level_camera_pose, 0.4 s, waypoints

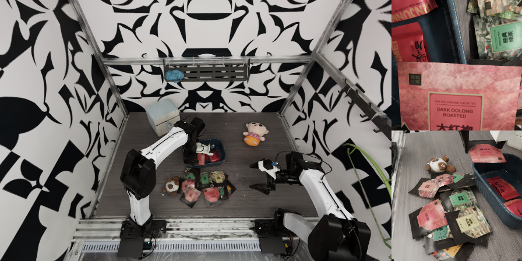R 251 698 302, -90 40 19, 20 0 98, 88. L -9 745 426, 14 99 4, -5 5 -100, 78. Camera 883, 0 78 63, 100 0 0
R563675326410540519520500598088 L498686357514599504495505400078

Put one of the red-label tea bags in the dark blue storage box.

R563675326410540517520502598088 L500699373521598502515499401077
